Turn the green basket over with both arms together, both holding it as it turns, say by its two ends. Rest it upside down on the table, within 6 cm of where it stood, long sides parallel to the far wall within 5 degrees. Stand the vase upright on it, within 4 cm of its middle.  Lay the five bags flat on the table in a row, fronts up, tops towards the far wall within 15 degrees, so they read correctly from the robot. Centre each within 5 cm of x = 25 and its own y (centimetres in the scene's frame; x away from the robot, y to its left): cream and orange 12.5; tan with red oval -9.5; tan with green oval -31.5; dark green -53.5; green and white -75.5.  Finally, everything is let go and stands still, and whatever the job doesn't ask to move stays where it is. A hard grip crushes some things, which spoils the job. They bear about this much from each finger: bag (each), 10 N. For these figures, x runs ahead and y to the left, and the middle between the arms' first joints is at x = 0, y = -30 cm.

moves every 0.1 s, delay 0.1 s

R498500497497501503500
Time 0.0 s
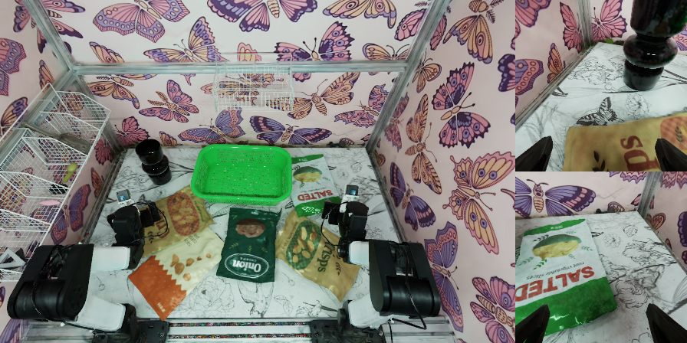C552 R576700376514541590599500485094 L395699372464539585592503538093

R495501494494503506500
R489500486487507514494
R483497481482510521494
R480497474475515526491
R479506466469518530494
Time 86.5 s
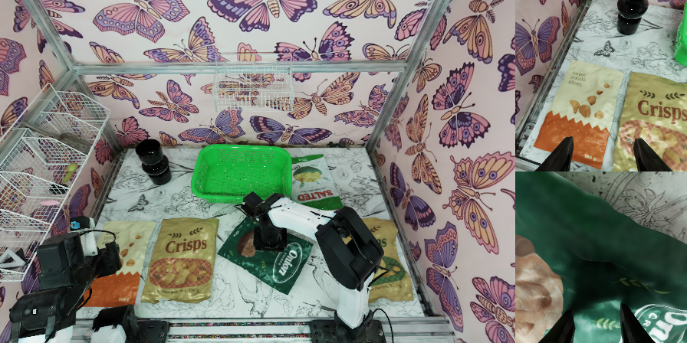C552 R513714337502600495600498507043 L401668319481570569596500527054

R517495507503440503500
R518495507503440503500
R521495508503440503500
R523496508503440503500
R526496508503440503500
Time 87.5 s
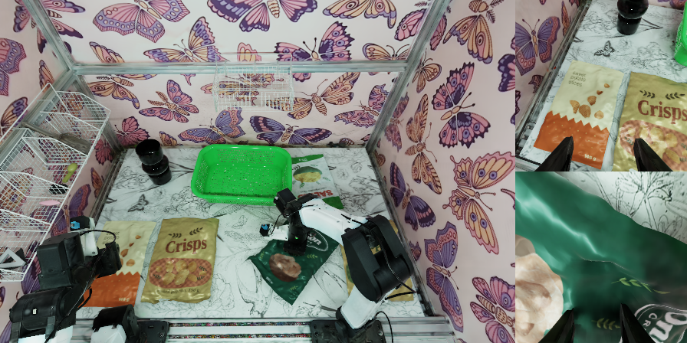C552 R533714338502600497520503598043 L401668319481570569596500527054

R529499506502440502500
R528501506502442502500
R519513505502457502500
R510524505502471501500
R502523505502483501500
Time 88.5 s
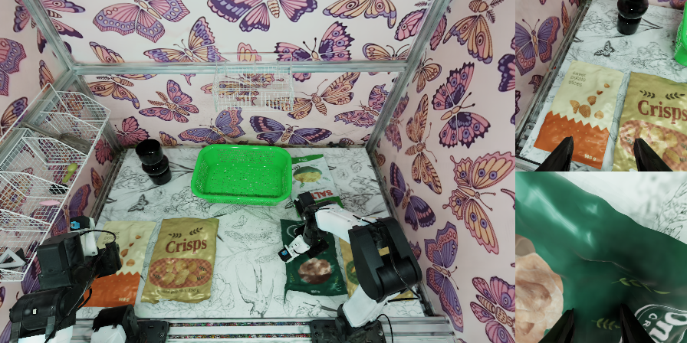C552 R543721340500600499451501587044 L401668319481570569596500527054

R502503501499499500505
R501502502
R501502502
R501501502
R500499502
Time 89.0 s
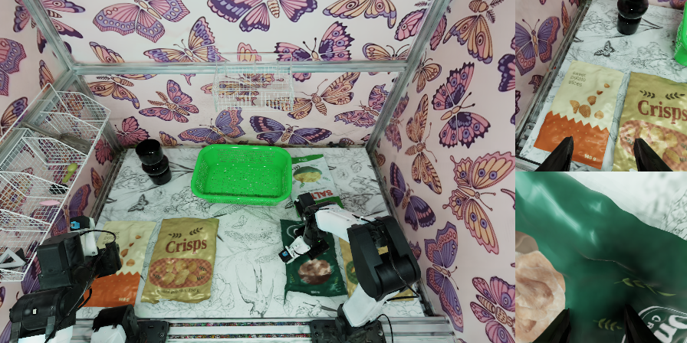C552 R544722339501600498450502587050 L401668319481570569596500527054

R499499502
R499499502
R499499502
R499499502
R499499502
hold
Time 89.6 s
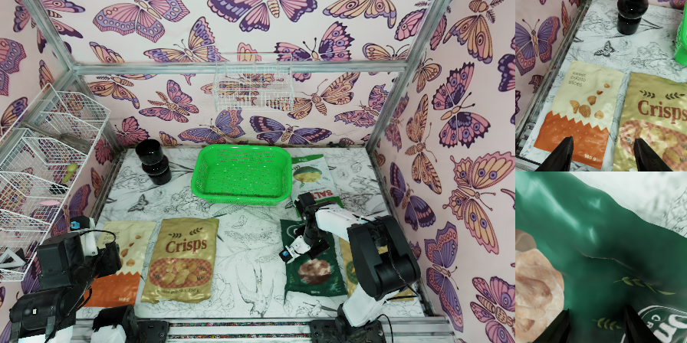C552 R544722340501600499450502586050 L401668319481570569596500527054

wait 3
R500496499
R500491499
R500475499
R500459498
R514449495500508500511
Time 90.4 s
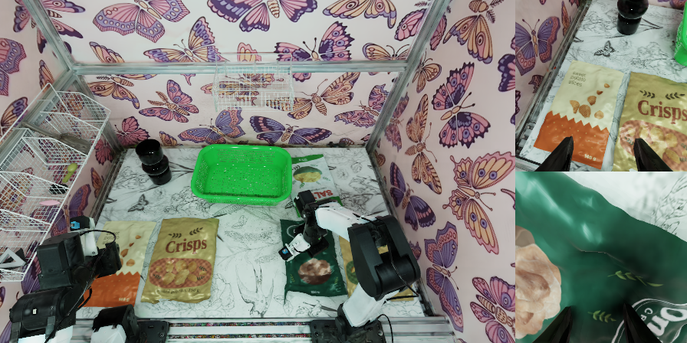C552 R543717342500600499450501586050 L401668319481570569596500527054

R528447491499516500511
R553464482496531500506
R568479479495541501500
R576490477495547501500
R575494478496549502500
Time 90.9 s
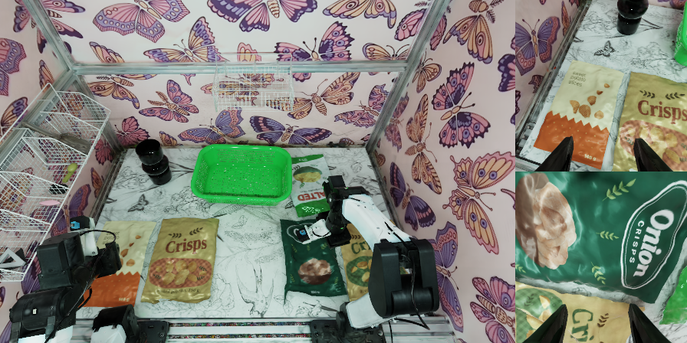C552 R562703342500600502481498598060 L401668319481570569596500527054

R568498479496547502494
R564500482497545501494
R544510489498533501500
R529519495499523501500
R512521498500512500500
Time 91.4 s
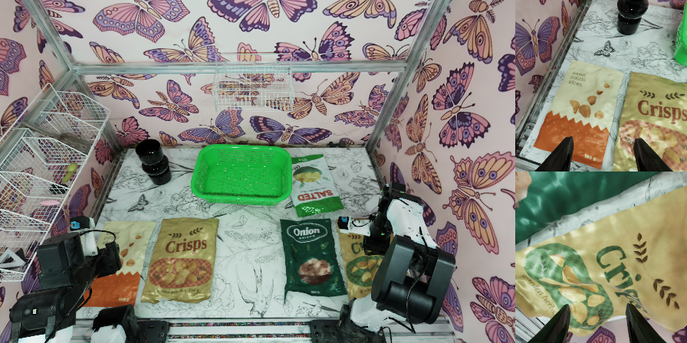C552 R591703336500600499540501592055 L401668319481570569596500527054

R503521499501506500500
R499514498500503500500
R499509499
R499505499
R498504497
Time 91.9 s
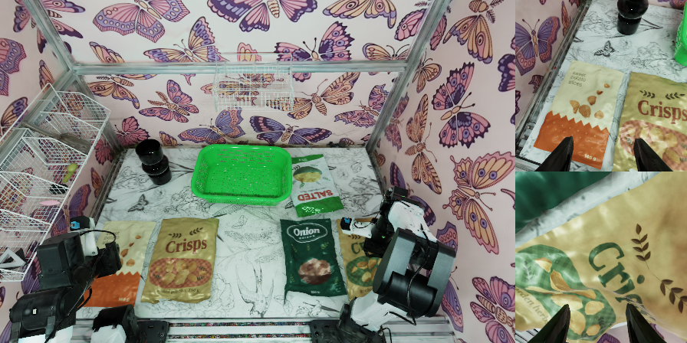C552 R593708337500600499545501589055 L401668319481570569596500527054

R498504497
R498504496
R498504496
R498503497
hold
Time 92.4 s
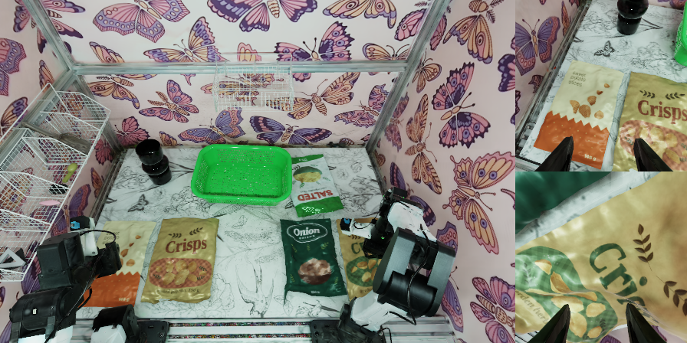C552 R592709336500600499546501589055 L401668319481570569596500527054

hold
hold
R499508498
R499517497500501500500
R499515498
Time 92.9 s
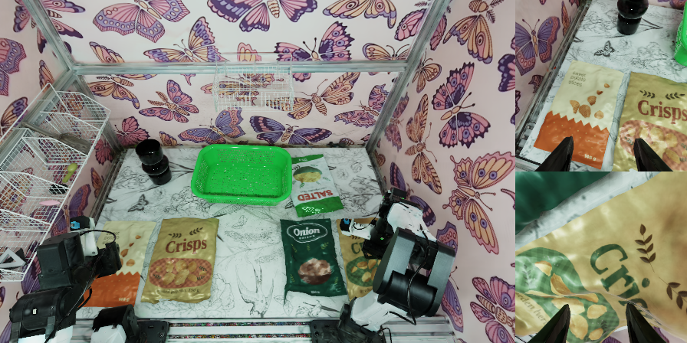C552 R592711335500600498546502589055 L401668319481570569596500527054

R501515500
R503514503
R502515502
R502512501
R503509503
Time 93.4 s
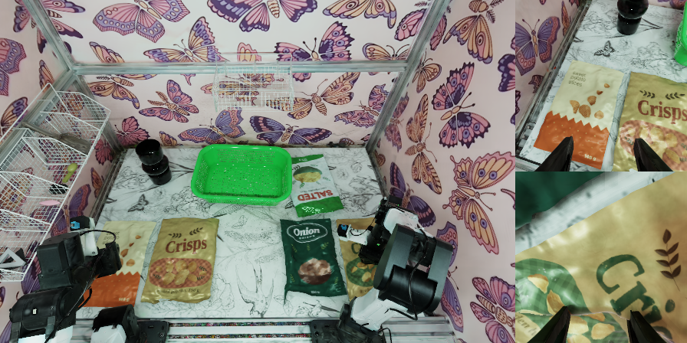C552 R591717334499600497547503588055 L401668319481570569596500527054

R503508503
R502508502
R502509501
R502509501
R502508501
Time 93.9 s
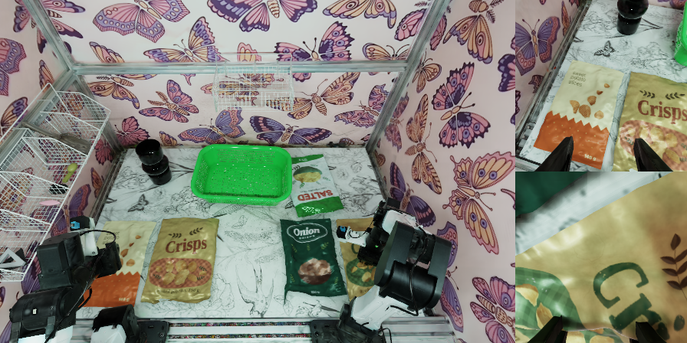C552 R591720334499600498547502588055 L401668319481570569596500527054

R502505501
R502502501
hold
hold
hold
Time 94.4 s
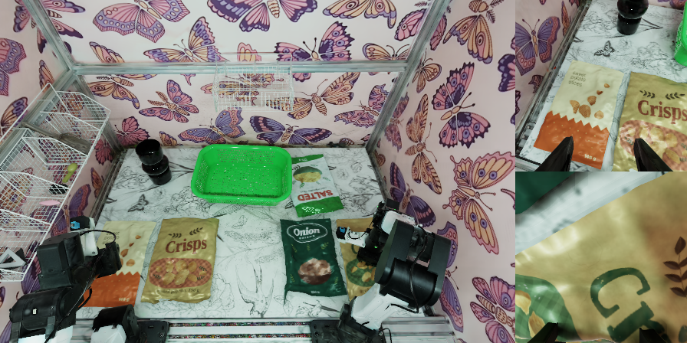C552 R592722335500600499547501588055 L401668319481570569596500527054

hold
hold
R500500500500500500488
R500500500500500500488
R500500500500500500493
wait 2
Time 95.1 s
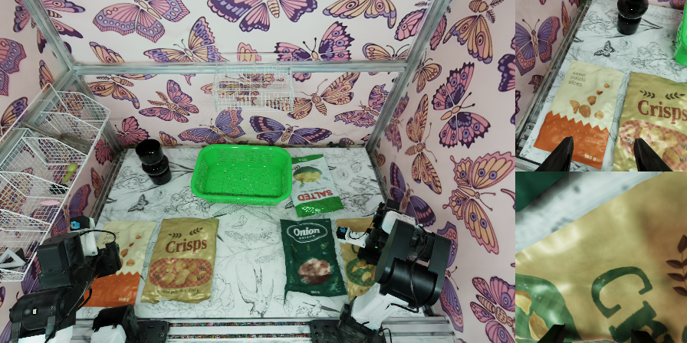C552 R592722334500600499547501588044 L401668319481570569596500527054

hold
R500496500
R500492500
R500483500
R500473500
R500465500
R501462502
R500472500
R499482498
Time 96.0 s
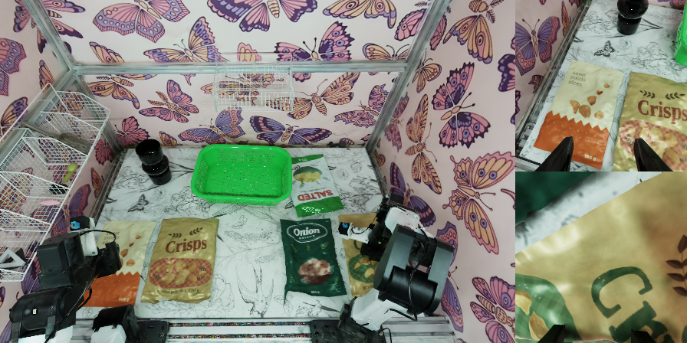C552 R592714335500600499547501588044 L401668319481570569596500527054

R498490496
R499491499
R500491501
R501491502
R501491503
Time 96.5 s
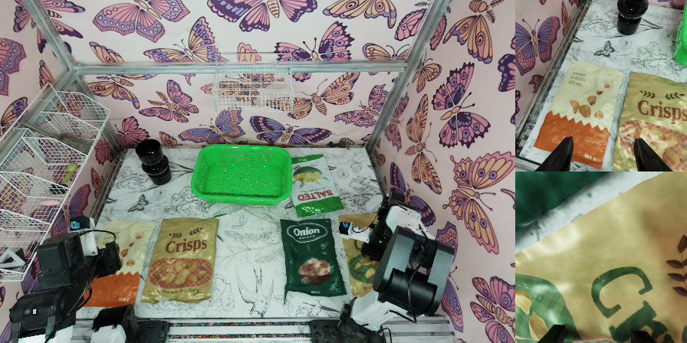C552 R592712334499600497547503588044 L401668319481570569596500527054

R501493503
R501497501
hold
hold
hold
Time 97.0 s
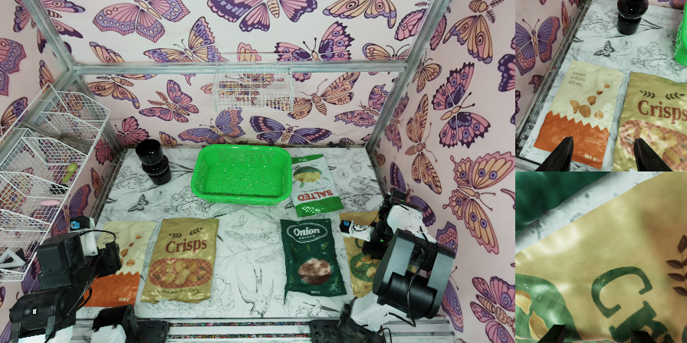C552 R592711334500600498547502588044 L401668319481570569596500527054

hold
R496492501
R493483501
R471480501
R451481500
R429490498
R421498494497503501500
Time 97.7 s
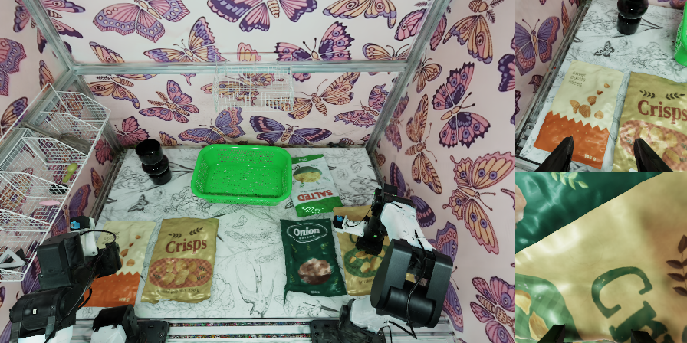C552 R583704337501600502544498590044 L401668319481570569596500527054

R419505491496505501500
R420506491496507501500
R422505493497509500500
R422505496498509500500
R421504500498510500500
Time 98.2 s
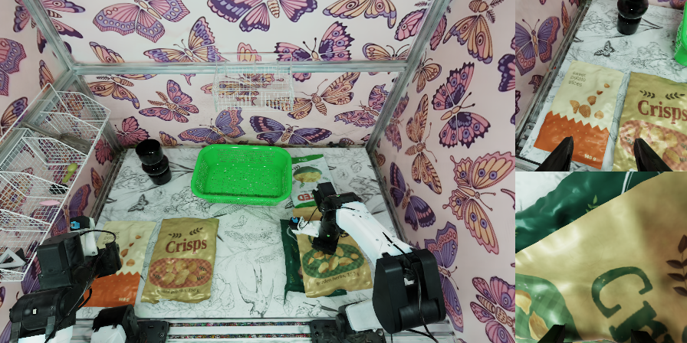C552 R549703335500600500539500592044 L401668319481570569596500527054

R421503503499509500500
R420503503500509500500
R420503502500508500500
R420504501500508499500
R421504500499507499500
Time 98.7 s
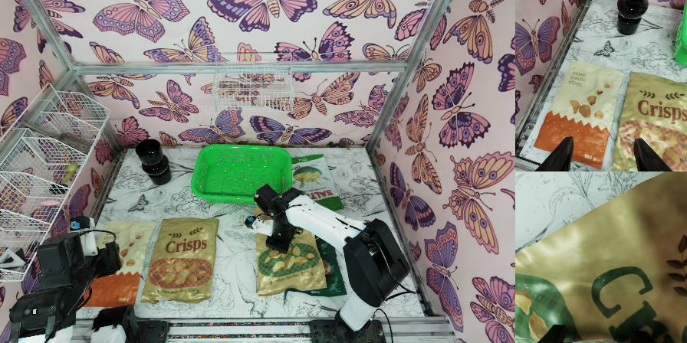C552 R512702337499600500541500591044 L401668319481570569596500527054

R428509500499506498500
R437515498499505498500
R461530497499505498500
R479542496499504497500
R492547498499503498500
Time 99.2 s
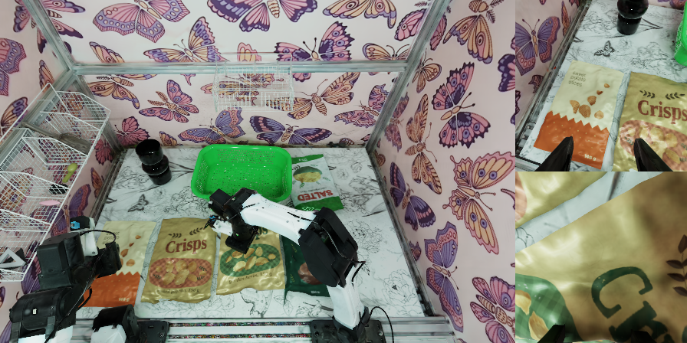C552 R490706337499600500544501590044 L401668319481570569596500527054

R495549499
R496541500
R495532501
R494521501
R496516500
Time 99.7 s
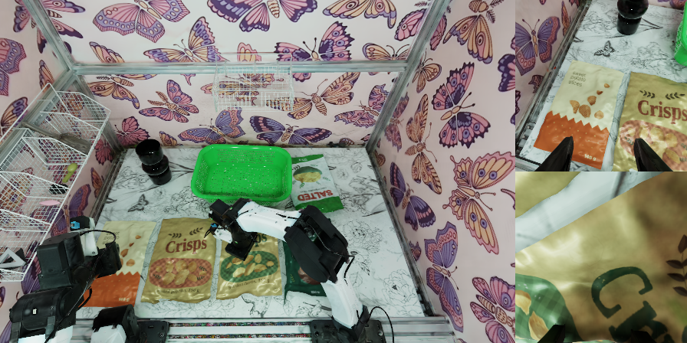C552 R489718337500600499546501589044 L401668319481570569596500527054

R498514498500500499507
R500514497500500498507
R500514497500500498505
R501513497
R500508498
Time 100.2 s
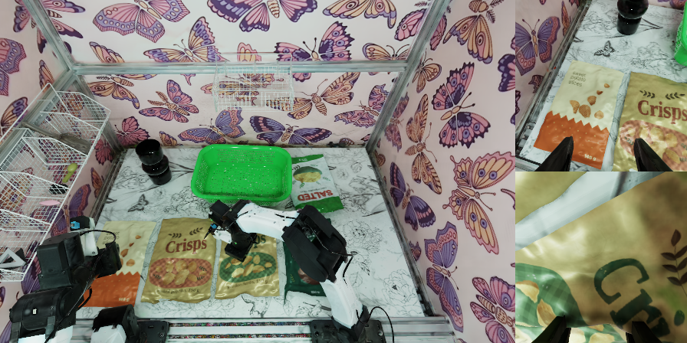C552 R488720337500600499546501589050 L401668319481570569596500527054

R499503499
hold
hold
hold
hold
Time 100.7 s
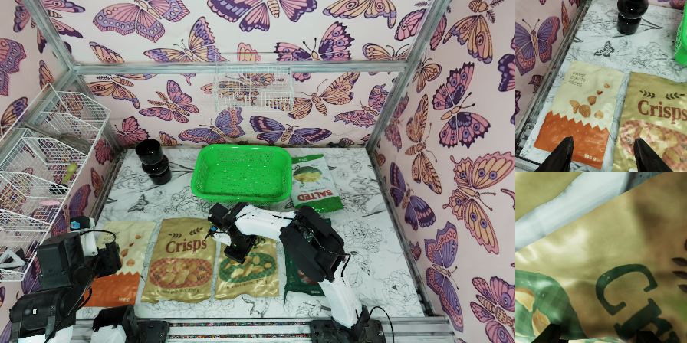C552 R488721336501600499546501589051 L401668319481570569596500527054

hold
R501495500
R501492500
R501481500
R500470500
R500450503500502501510
R500433506501505502510
R512435513500520503505
R525444520499534503500
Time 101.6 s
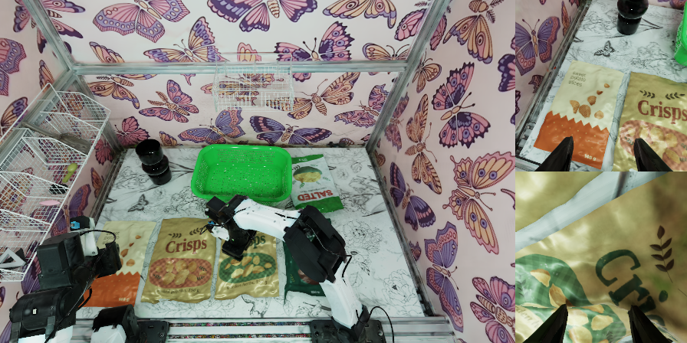C552 R487711337502600498548501588060 L401668319481570569596500527054

R537458525497546502500
R539465528496552502500
R534465527496553503500
R530462526497553504500
R529460527498554505500
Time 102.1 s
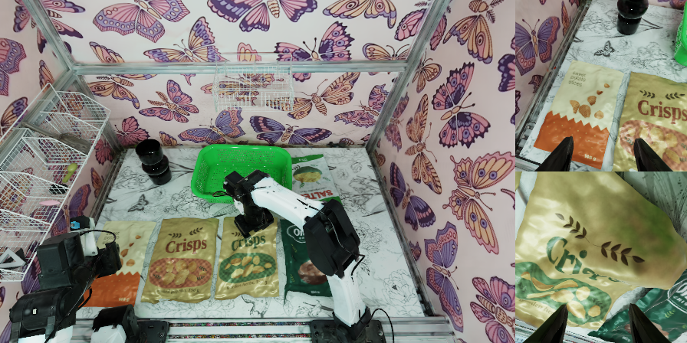C552 R500700348501600496587501549060 L401668319481570569596500527054

R530461526498554505500
R531463526497555505500
R531464525497555504500
R531465526497555504500
R532469525496555504500
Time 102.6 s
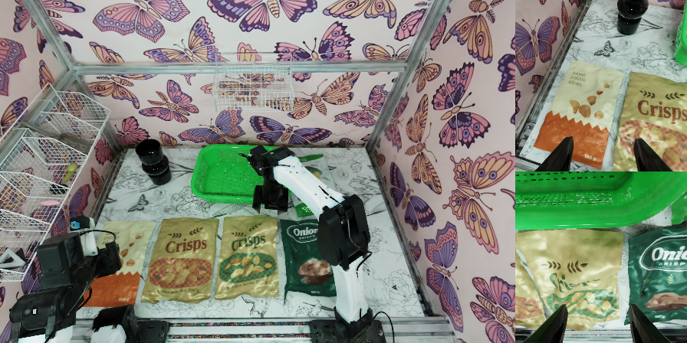C552 R513687362493600498597506477060 L401668319481570569596500527054

R533477525494555503500
R534483525493555503500
R538497528493554503500
R541508530493554503500
R545521534493555503500
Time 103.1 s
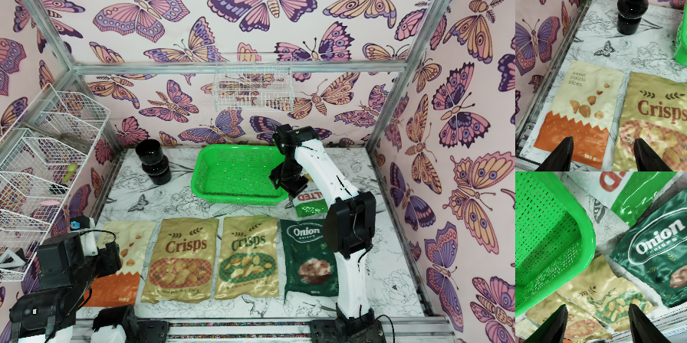C552 R527683374490599499561506421060 L401668319481570569596500527054

R546528540495555504500
R546531545497554504500
R546531548498554504500
R541531545499550503494
R537531541500545503494
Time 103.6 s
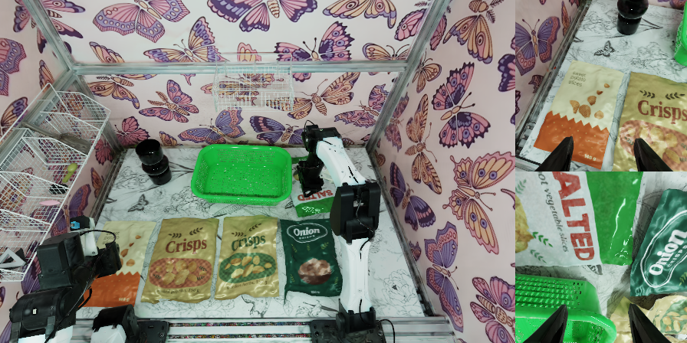C552 R544697387488599498504499400059 L401668319481570569596500527054

R525531529501533502500
R515531521502522502500
R507524513503512502500
R504521508502507502500
R504512507502504501500
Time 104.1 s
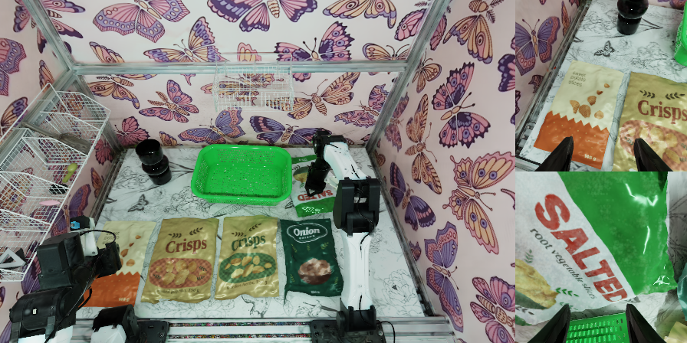C552 R551710395487599502471498404055 L401668319481570569596500527054

R504505506501503501500
R505502504
R505502502
R505501502
R505499502
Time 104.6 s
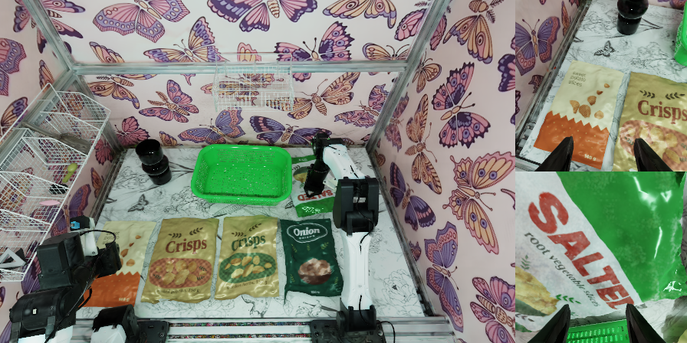C552 R551712396487599502470498405055 L401668319481570569596500527054

R504498502
R503498502
R501498501
hold
hold
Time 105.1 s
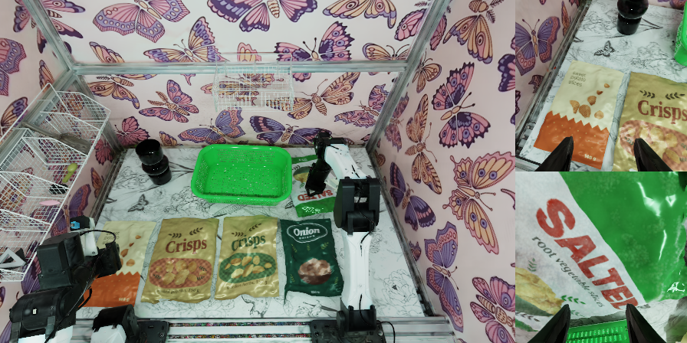C552 R552712397486599504468499405055 L401668319481570569596500527054

hold
hold
hold
hold
hold
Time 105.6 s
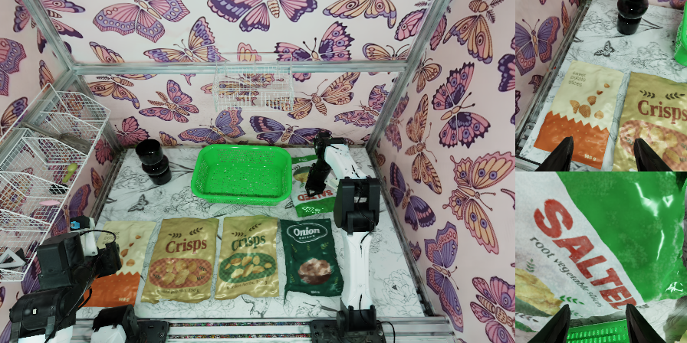C552 R552712396486599503468498405055 L401668319481570569596500527054

hold
R497503500
R495506499
R492509499
R490512498
R492516498
R491517499
R492516500
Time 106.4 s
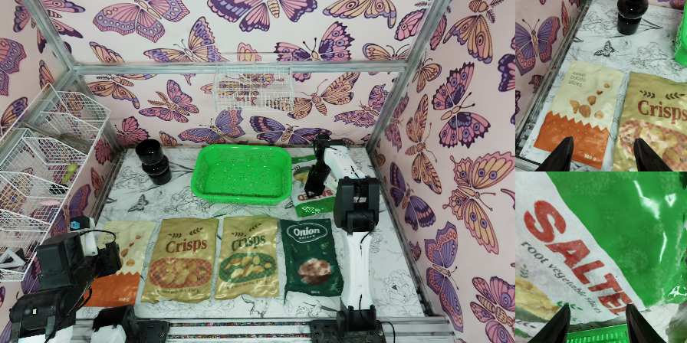C552 R552714396486599503467498406055 L401668319481570569596500527054

R493515500
R493515499
R493514499
R493514499
R493514499
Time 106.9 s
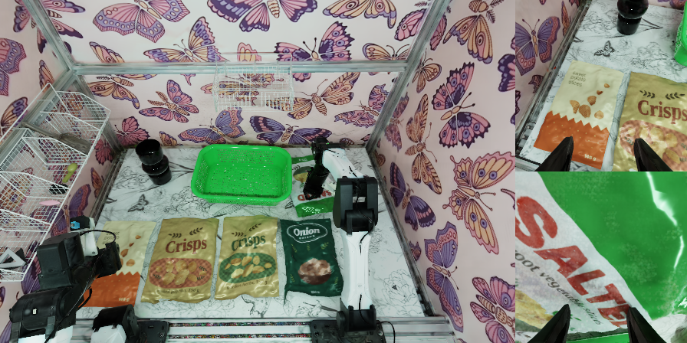C552 R551718396486599503467498406055 L401668319481570569596500527054

R493514499
R494511498
R494508498
R494506498
R494506498
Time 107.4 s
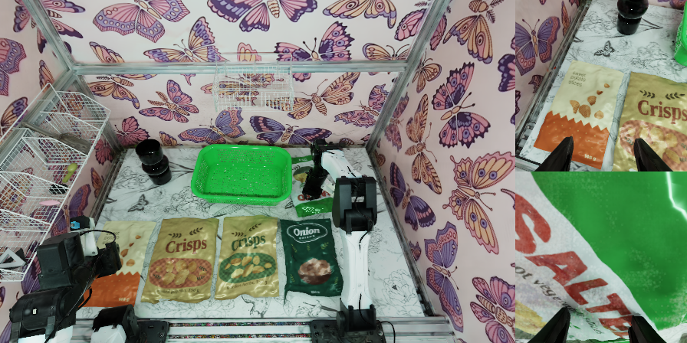C552 R551720397486599503467498406055 L401668319481570569596500527054

R494506498
R495506497
R497504498
hold
hold
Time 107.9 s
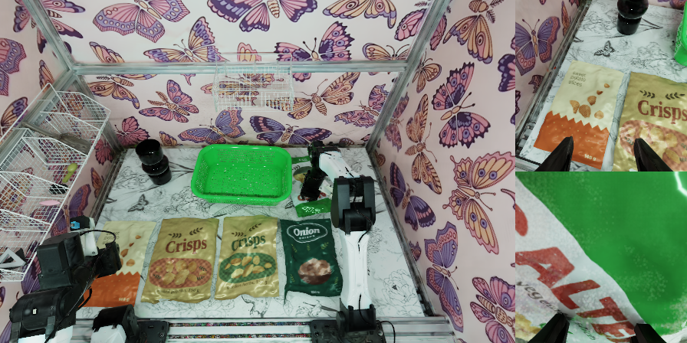C552 R549722396486599503468498405055 L401668319481570569596500527054

hold
hold
hold
R501499500500499500488
R501499500500499500488
R501499500500499500493
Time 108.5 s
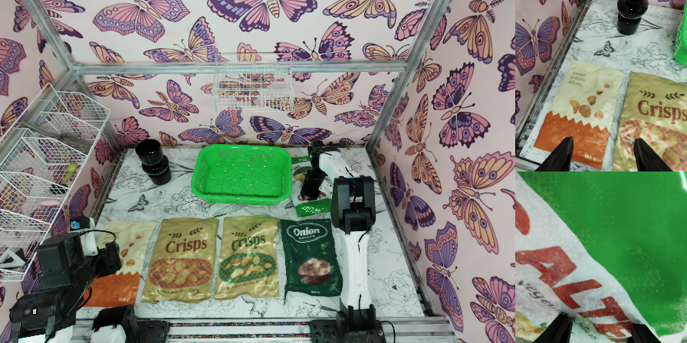C552 R549722396486599503468498405047 L401668319481570569596500527054

hold
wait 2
R507497502
R513494504
R519486507
R526479509
